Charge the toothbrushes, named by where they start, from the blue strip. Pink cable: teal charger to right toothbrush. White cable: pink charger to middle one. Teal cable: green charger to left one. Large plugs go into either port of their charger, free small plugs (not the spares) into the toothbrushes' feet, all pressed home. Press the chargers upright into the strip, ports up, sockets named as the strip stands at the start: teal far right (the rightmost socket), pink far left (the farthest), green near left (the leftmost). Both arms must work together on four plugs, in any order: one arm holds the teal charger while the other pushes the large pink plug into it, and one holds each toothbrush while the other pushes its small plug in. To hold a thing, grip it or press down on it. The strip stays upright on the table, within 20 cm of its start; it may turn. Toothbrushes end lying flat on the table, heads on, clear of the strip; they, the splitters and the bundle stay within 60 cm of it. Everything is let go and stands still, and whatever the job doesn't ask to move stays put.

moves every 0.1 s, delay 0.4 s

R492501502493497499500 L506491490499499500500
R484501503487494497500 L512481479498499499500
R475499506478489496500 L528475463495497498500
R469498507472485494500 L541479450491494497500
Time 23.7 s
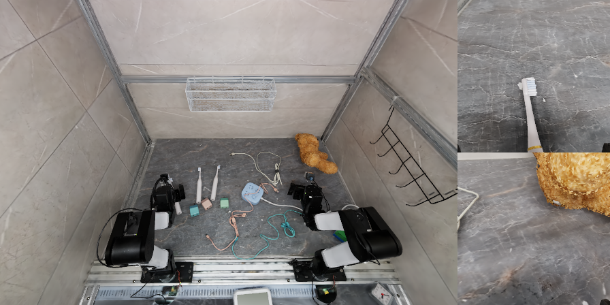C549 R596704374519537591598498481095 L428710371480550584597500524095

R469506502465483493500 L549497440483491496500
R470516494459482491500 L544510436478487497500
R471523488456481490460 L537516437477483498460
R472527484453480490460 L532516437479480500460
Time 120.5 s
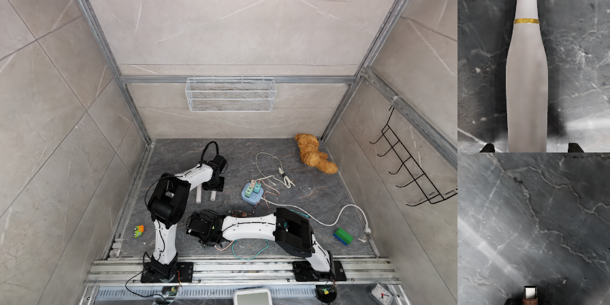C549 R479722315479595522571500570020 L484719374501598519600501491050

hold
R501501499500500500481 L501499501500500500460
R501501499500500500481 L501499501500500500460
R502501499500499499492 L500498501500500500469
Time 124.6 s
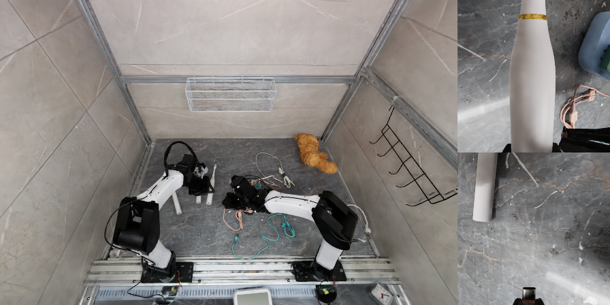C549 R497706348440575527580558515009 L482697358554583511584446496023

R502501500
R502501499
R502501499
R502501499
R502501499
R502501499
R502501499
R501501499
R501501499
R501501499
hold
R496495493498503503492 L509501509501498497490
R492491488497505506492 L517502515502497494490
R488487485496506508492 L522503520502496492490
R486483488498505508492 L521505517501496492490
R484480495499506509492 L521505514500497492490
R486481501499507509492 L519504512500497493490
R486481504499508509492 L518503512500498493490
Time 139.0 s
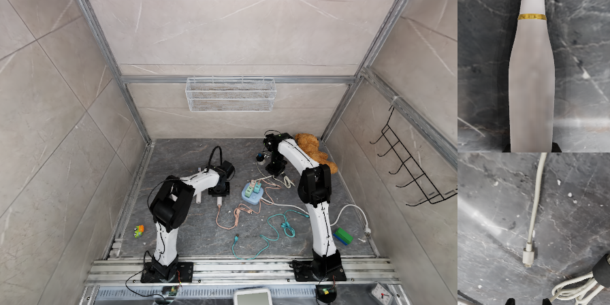C549 R564707385511599490569499572018 L491720366500598517600500501024

L500500500500500500520
hold
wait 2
L500488497
L500475495
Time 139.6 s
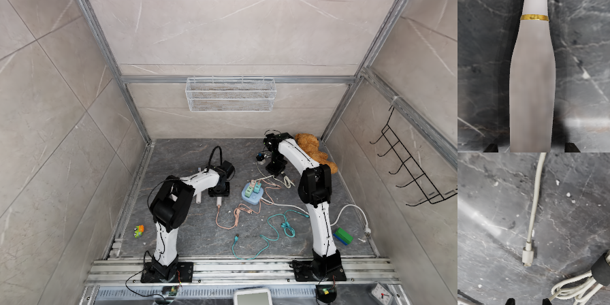C549 R564706385511599491569499572018 L491720366500598517600500501045

L494463495502499500500
L488451497504499499500
L471442495509498498500
L456440492512497499500
L439451488513496501505
L431463484513496503505
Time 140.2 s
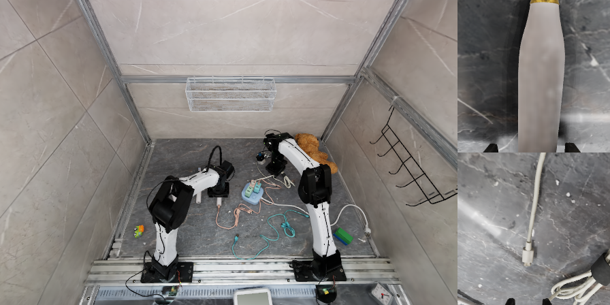C549 R564706385511599491569499572018 L489718364498599515600502501045

L446485488511498504500
L463500494509500503500
L484503502507502502500
L494499507506502501500
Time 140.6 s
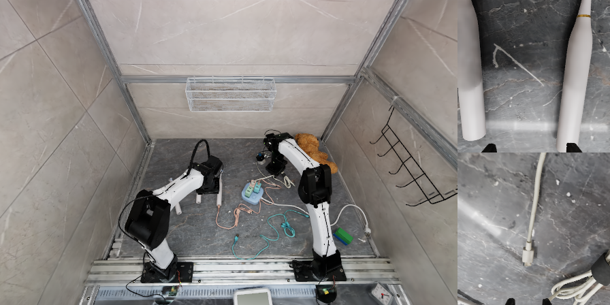C549 R564706385511599491569499572018 L477701361501597526600498506048

L499491511506501500500
L499490510506501500500
L498491508505500500500
L498491508505500500500
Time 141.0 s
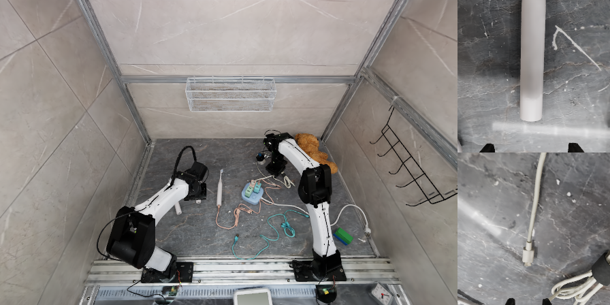C549 R564706385511599491569499572018 L465702356497596529600501507050

L498491507505500500500
L498492505504500500500
L499494503
L500497502
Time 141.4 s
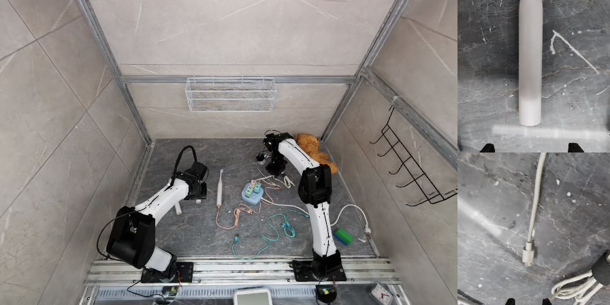C549 R564706385511599491569499572018 L465702357498595530600500506050

hold
hold
hold
R497511504500502500500 L500511510495500500500
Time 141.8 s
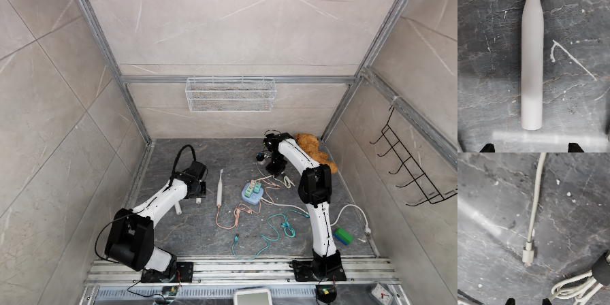C549 R564706385511599491569499572018 L464700358498594534600500506050

R494522508 L499522520491500500500
R494523508 L500524519490500500500
R492533509498503500500 L501531518487501499500
R490543509497504499500 L503532518486503497500
R490543507496503499500 L503525516488502497500
R491538505497502499500 L503527506491502498500
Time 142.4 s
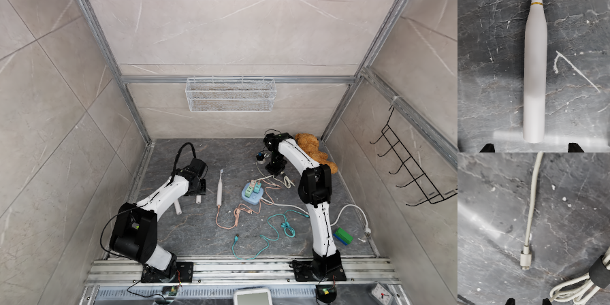C549 R563707386511599493570498571018 L463703362496595531600501508050

R494530503 L504525497494502498500
R496524501 L504527497495502498500
R497523499497501500500 L504532498495501498500
R502520494496500499500 L502530494494501499500
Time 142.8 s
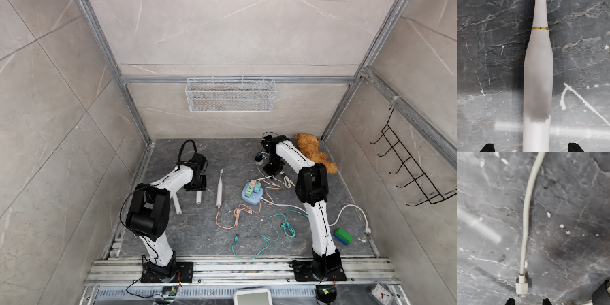C549 R562713388511599493572497569018 L463710370496597522600502508050

R506519489496500499500 L502522493495501499500
R507516488496500499500 L501515492496501499500
R507508491 L501513492496501499500
R505498498 L501513491495500499500
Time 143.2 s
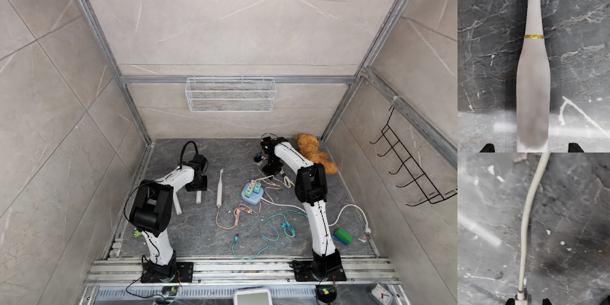C549 R561716389510599494572497569018 L463715372497598521600501506050

R506497497 L501512490495500499500
R507499497 L501511491495500499500
R507501497 L500509492496500499500
R505502500 L500505496
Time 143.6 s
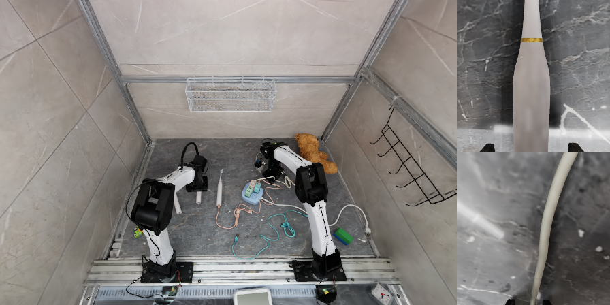C549 R563721385512599488572499569018 L463717372498598522600501506050

R503501502 L500502498
R502502502
R502503501
R502504501
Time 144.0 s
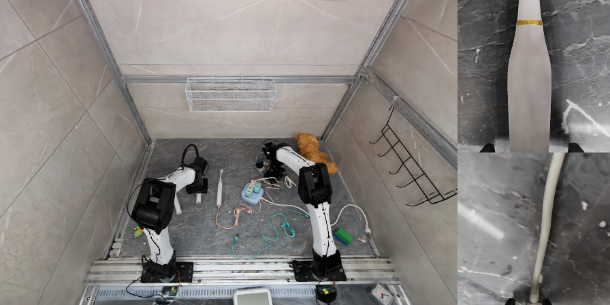C549 R564720383512599490573499569018 L464719370498598518600500506050

R502504501
R502503501
R502503501
R502502501
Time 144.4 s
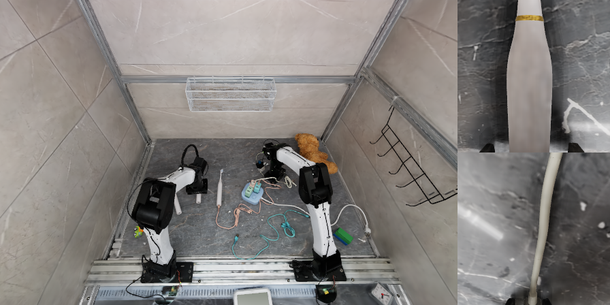C549 R565721383511599490573498569018 L464720370499598517600500506050

R502501501
R502502501
R501501501
R500501500
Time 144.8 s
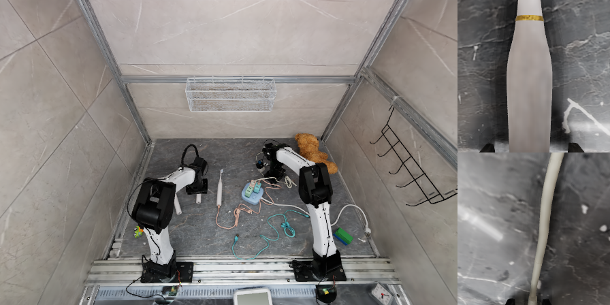C549 R565721383511599490573498569018 L464720370499598517600500506050

hold
hold
R500501500500500500482 L500500500500500500460
R500501500500500500482 L500500500500500500460
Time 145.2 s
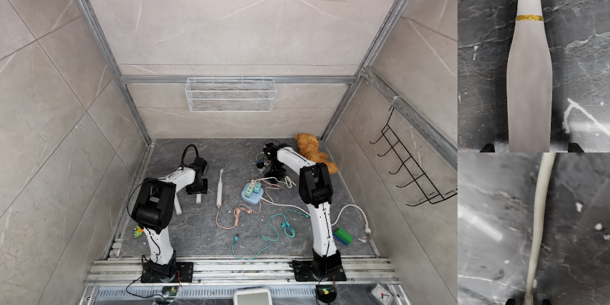C549 R565721383511599491572498569018 L464720370499598517600500506050

R500501500500500500492 L500500500500500500469
R500501500500500500492 L500499500500500500477
R500501500500500500492 L500499500500500500477
L500500501500500500477
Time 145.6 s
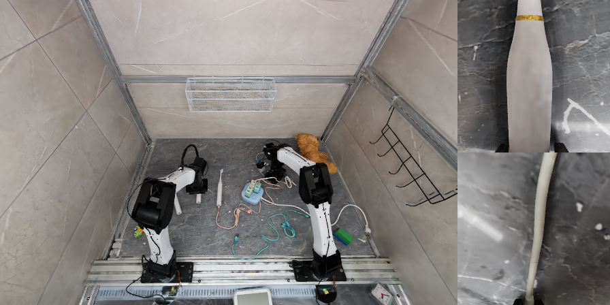C549 R565721383511599490572498569009 L464720370499598517600500506027

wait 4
R499489509503500501492 L501485500500497500490
R497476518507500502492 L502470499499494499490
R491455532513504508492 L505456498497483496490
R486439541518507513492 L508447497496473493490
R481429541520511519492 L510448492495466490490
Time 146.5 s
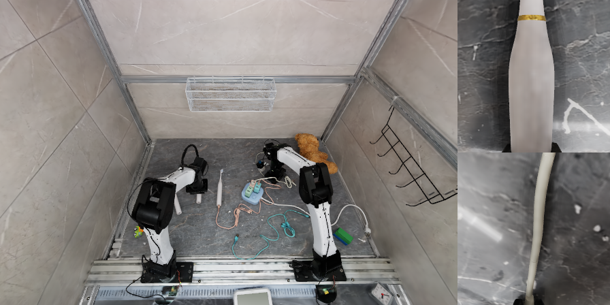C549 R565721383511599491572498569009 L464720370499599517600500506023

R477425538520514523492 L510452486493462489490
R471422534520517527492 L510458482491460489490
R466422533521518530492 L510460482491459488490
R462426530521519533492 L511462484491458488490
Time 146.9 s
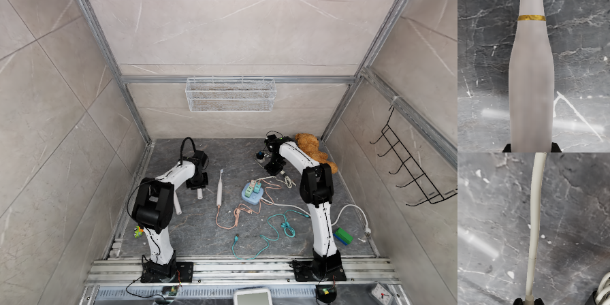C549 R563713392505600501573496568009 L465712372499599515598498518023

R460428530521519536492 L511465484491458488490
R458433528521519538492 L512466484491458488490
R455439525521519539492 L512468485491458488490
R453447521520520540492 L510472486492465490490
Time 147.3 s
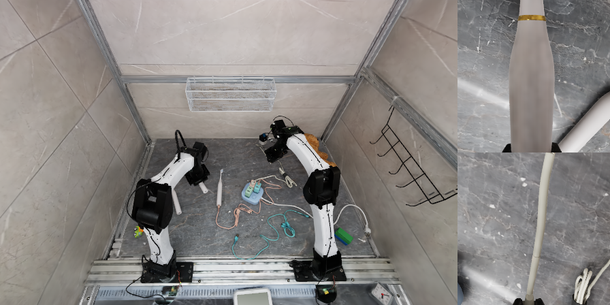C549 R555691403482596523584503554009 L468699371506599509582490556023

R450447519521520541492 L508474487493472492490
R447450514522520543492 L505480489496482495490
R447449511523521544492 L503485491498489497490
R449455505522523544492 L502489492499494498490
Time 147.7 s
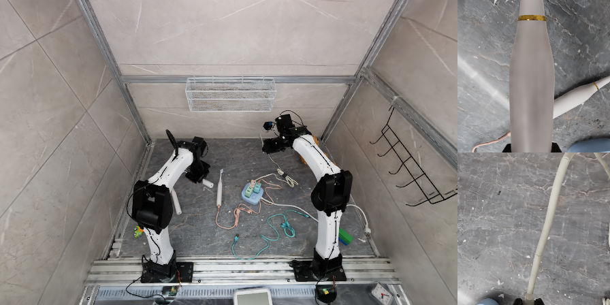C549 R548678407463583541589520540009 L470692370512599505557489581023

R451458501522525545492 L502489493500497498490
R452468492521528544492 L501489494
R454476485520530545492 L501489494
R459484478518530542492 L501489495
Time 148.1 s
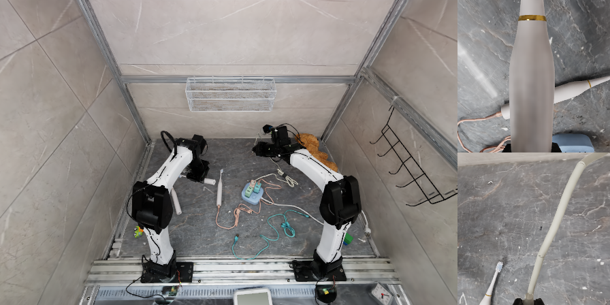C549 R532676405447561559584549524009 L472688368516599503537491593023

R465489475517531541492 L501490496
R472501474514530536492 L501493498
R477517472511529531492 L500497500
R482526468508527526492
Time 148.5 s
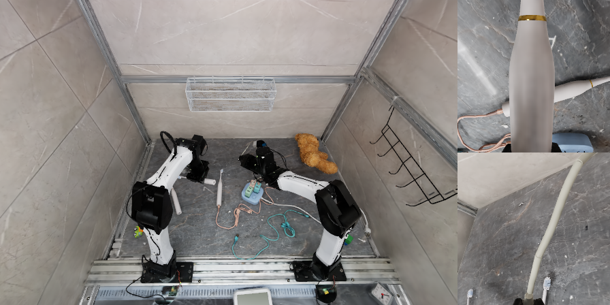C549 R515682395447540575570571512009 L472688367517599502535492593024

R484529466507526523492
R491520473506522519492
R497513481505518516492
R504499494505514513492
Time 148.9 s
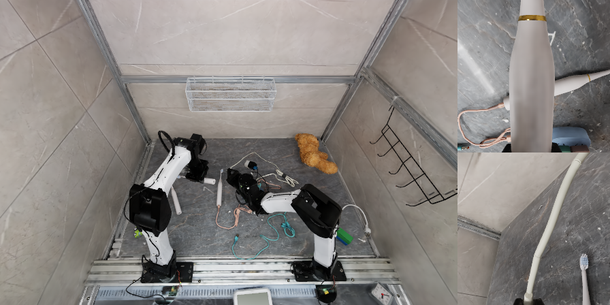C549 R502692382457522588553585505009 L472685367518598504534490593024

R507491502505511511492
R505490504504508509492
R502493503503505507492
R501495502503504506492
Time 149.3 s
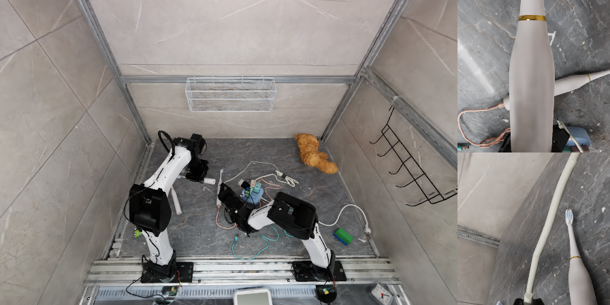C549 R495703371468516593545589500009 L472685367518598504534490593024

R500495502503504505492
R499496502502503504492
R499498502501502503492
R499498500
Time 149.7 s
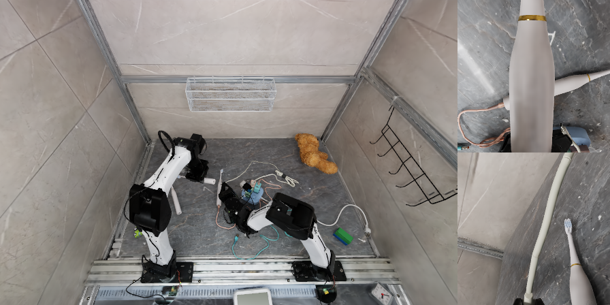C549 R497701371472513595542591500009 L472685367518598504534490593024

hold
R499501499
R499502499
R499502499
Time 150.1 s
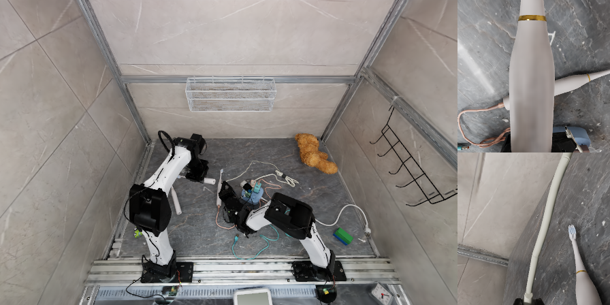C549 R497700372475510596538593500009 L472685367518598504534490593024

R499502499
R499502499
R499501499
R499501499
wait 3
R494496502501502504492 L494506509501495505490
R488491505502504508492 L487510518501490510490
R483487507503506512492 L481514526502485514490
R484485508503508514492 L476516529502482516490
R488485508503509514492 L475515526503482516490
R492487508503509513492 L475512523503483516490
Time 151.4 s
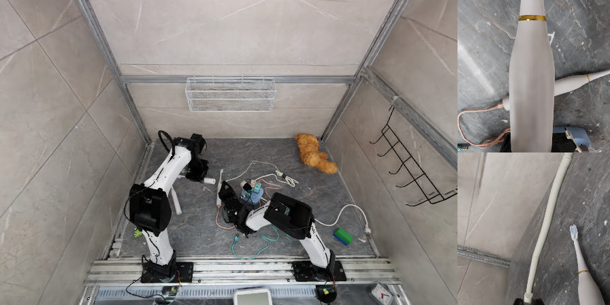C549 R496700373476509597536593501009 L472685368517599504534490594024

R495489507502508511492 L477509520503484514490
R499493505501506507492 L481505513502488510490
R498493504501506507492 L485503507501491508490
R497494504502505507492 L487502504501493506490
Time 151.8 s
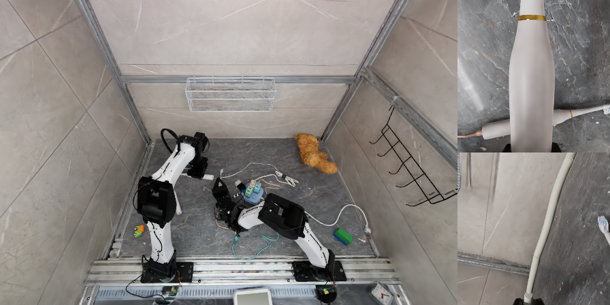C549 R490696375479503598525597502009 L468690375505600506524493597024

R495494504502505507492 L489502503501494505490
R496495504501505506492 L489503502500494505490
R498495503501504505492 L490503502500495504490
R496496503501503504492 L491503502499496504490
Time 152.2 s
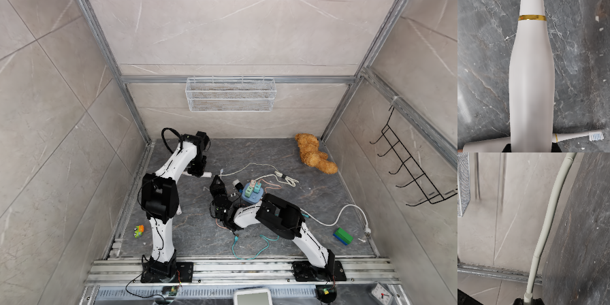C549 R487693377486499599515599503009 L464692380495600509515492599024

R495500502 L491502501499496504490
R494501501 L492502500499497503490
R496501500 L492502498499497503490
R497501500 L493502497499497503490
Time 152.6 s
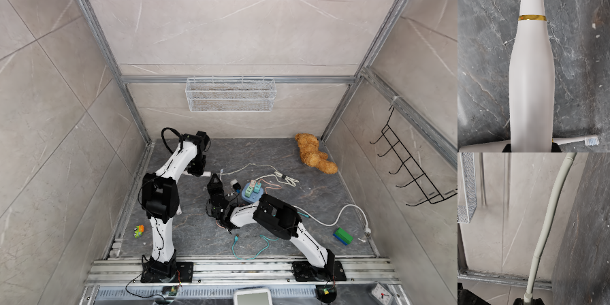C549 R485691378489497599510599504009 L464692381493599509513492599024

R498502500 L494502497499497503490
R499502501 L495502497499498502490
R499502501 L496502497
R499502501 L497502497
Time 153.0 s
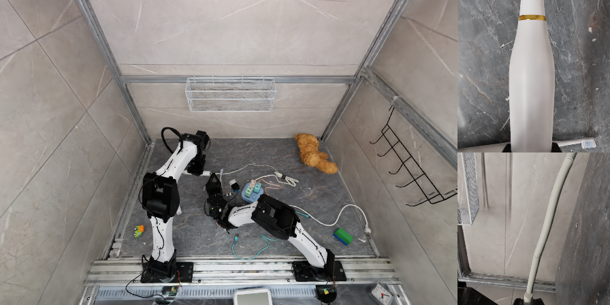C549 R484691378490496599508600505009 L463692381492599510512491599024

R499502501 L498502497
R500502500 L499502497
L500501498
hold
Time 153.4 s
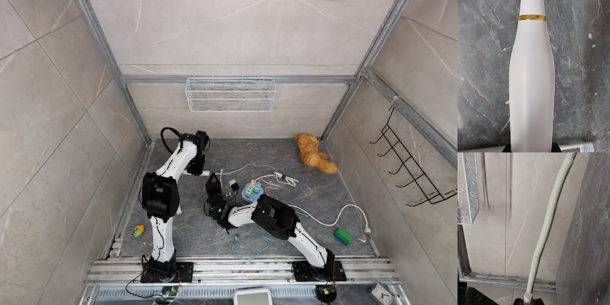C549 R483691378490496599508600505009 L462692381490599510510491599024

hold
hold
R500501500
hold
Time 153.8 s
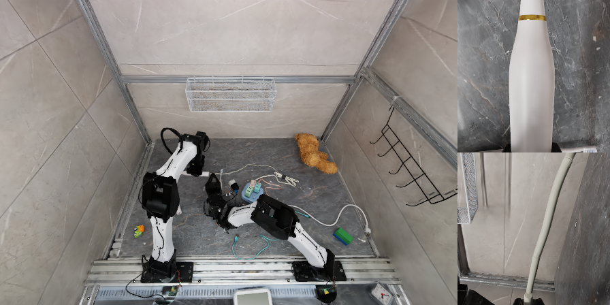C549 R483691378491496599508600504009 L462693381490599508510493599024

R497501500
R495501501
R494501501
R494500501
R496500500
R497500500
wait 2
R498500500
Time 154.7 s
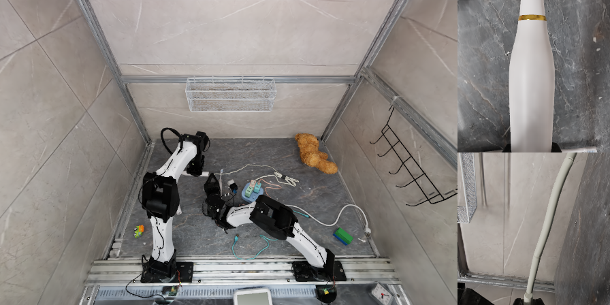C549 R482691378491496600508600504009 L461693381490599508509493599024

hold
R494500499500497499492 L505500500500501498490
R490499497500495499492 L509500500500501496490
R485499495500493499492 L515499499500502494490
R480499492500490499492 L519499499500503492490
R476499489501488499492 L523499499500503491490
R471498487501485499492 L529498498500504488490
R468498485501483499492 L533498498500505487490
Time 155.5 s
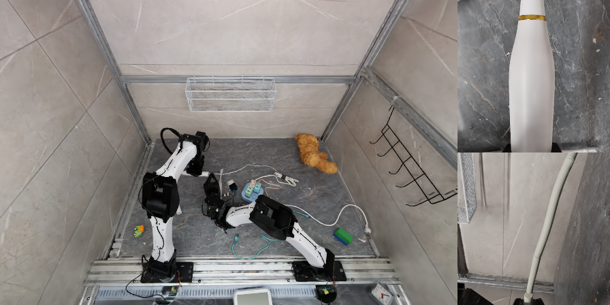C549 R482691378492497600509600504009 L461693381489599508509492599024

R465498483501482499492 L536498498500505485490
R463498482501481499492 L539498498500505484490
R463498482501481499492 L539498498500505484490
R460497481501480499492 L541497498500506483490
R458497480501478499492 L544497498500506482490
R455497478502477499492 L547497497500507481490
R453497477502476499492 L549497497500507480490
R455497477502477499492 L547496498500507482490
R456497477502477499492 L547496498500507482490
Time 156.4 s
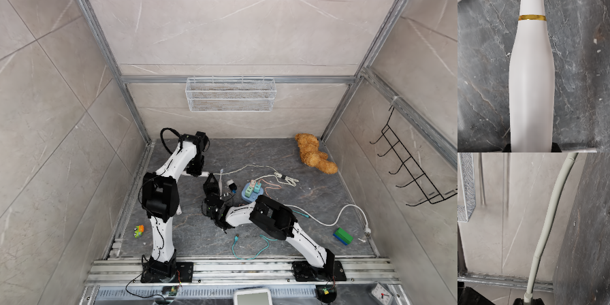C549 R481692378491497600509600504009 L461693381490599508509493599024

R456496478502477499492 L547496498500507482490
R456497477502477499492 L547496498500507482490
R456496477502477499492 L547495498500507482490
R456497477502477499492 L547496498500507482490
R456496478502477499492 L547495498500507482490
R456496478502477499492 L547495498500507482490
R456496477502477499492 L547496498500507482490
R456497477502477499492 L547496498500507482490
R456497478502477499492 L547495498500507482490
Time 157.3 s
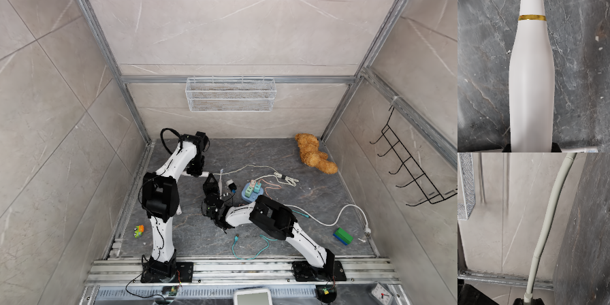C549 R481692378490497599509600504009 L461693381491599508509493599024

R456497478502477499492 L547496498500507482490
R457496478502478499492 L546496498500507482490
R457496478502478499492 L546496498500507482490
R458496479502478499492 L545496498500507482490
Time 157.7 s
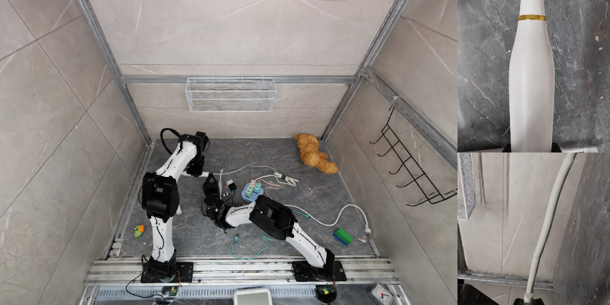C549 R481692378490497599509600504009 L461693381491599508509493599024

R458497479502479499492 L544496499500507483490
R458496479502479499492 L544496499500507483490
R458497479502479499492 L544496499500507483490
R459497479501479498492 L544496498500507483490
R459497479501479498492 L545496498500507483490
R459496479501479498492 L544496498500507483490
R459497479501479498492 L545496498500507483490
R459497479501479498492 L545496499500507483490
R459497479501479499492 L545496499500507483490
R470497485501485499492 L545496499501507483490
R482497491501490499492 L545496499501507482490
R493498497500496500492 L545496499500507482490
R503499502500502500492 L544496499500507483490
L543496498500507484490
R497500501 L540495498500507485490
R493500500500495499514 L534496496499506486490
R489500500500493498509 L531496495498505486490
R489501499500493498507 L530496495498505487490
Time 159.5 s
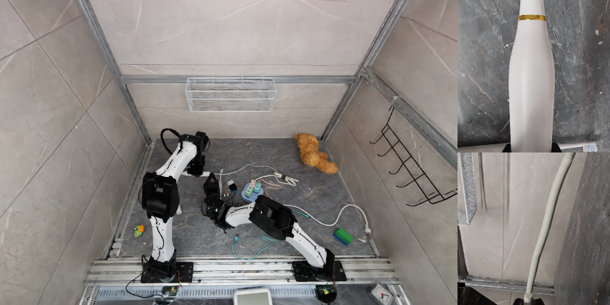C549 R482691378495497600508600504009 L463693381493599509509492599023

R487500499500492498500 L526496495498504489490
R486500499500491498500 L525496495498504489490
R486500499500491498500 L525496495498504489490
R487501484500491498500 L512496495498502494490
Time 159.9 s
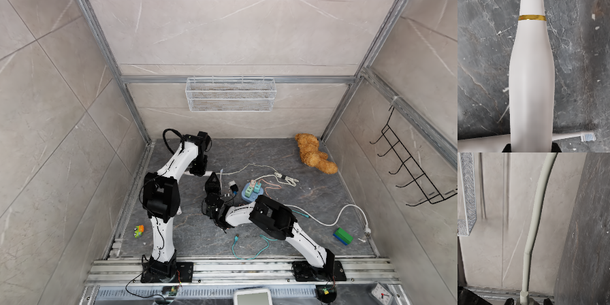C549 R484691379499497600508600503020 L466693381496599510511491599023

R488502469500491498500 L499497496498500499490
R496493466500490495500 L487498497498498504490
R504482468499491491500 L475498501500496508490
R518467475499490481500 L476503509501504509490
R531453483501492474500 L477508514501512510490
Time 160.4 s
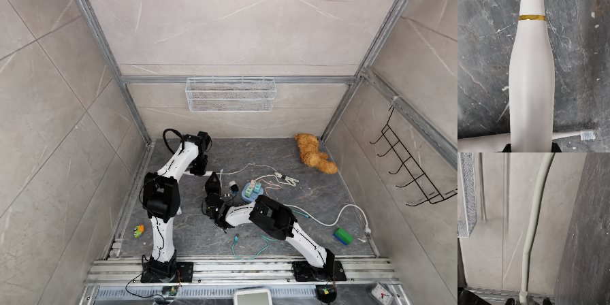C549 R485692378499497600507600504019 L466693381497600509511491599024

R540453486501491468500 L480516520501524510490
R541461486500490463500 L481524526501532511490
R542474486498489459500 L481532530501538511490
R542480485498488457500 L480536532501541512490
